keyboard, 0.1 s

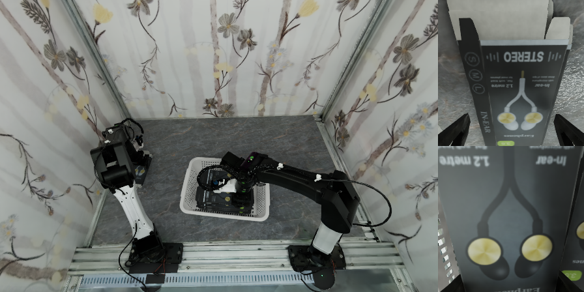R 63 775 342, -13 99 0, 10 1 99, 71. L -421 852 543, -1 100 -2, 100 0 -9, 94. Camera 883, -1 79 61, 100 2 0

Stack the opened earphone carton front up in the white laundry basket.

R> f2 x10 L> f2
